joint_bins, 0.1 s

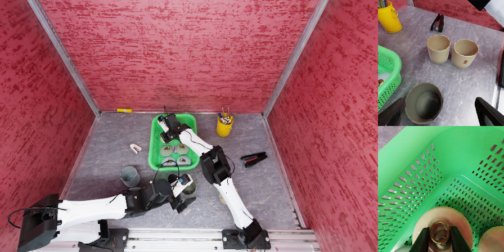R joints 35 149 130 -34 -6 -4, 517 82 58, 44 44 -79, 67 -74 -4, 24. L joints -67 75 38 6 -6 -4, 165 -51 160, 42 -75 -51, -87 -49 1, 88. Camera -96 -51 923, 62 0 -78, 1 -100 1

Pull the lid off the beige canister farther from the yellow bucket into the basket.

128 129 129 128 128 128 41 128 128 128 128 128 128 255
